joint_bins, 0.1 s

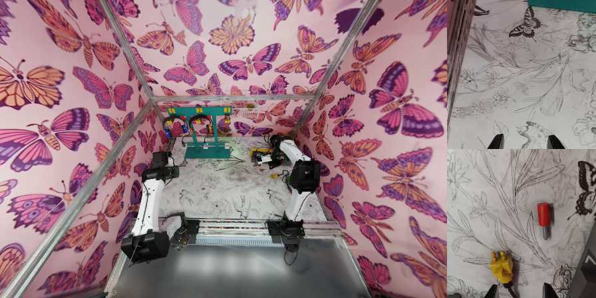R joints 4 116 98 -78 -4 -87, 364 -270 98, -8 7 -99, 100 1 -8, 33. L joints 11 61 62 -60 -2 3, 256 361 203, 50 13 -85, 17 -98 -5, 33. Camera -107 35 872, 63 3 -78, 2 -100 -2

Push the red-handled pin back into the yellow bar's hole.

129 128 125 130 128 129 93 131 128 130 123 128 127 96
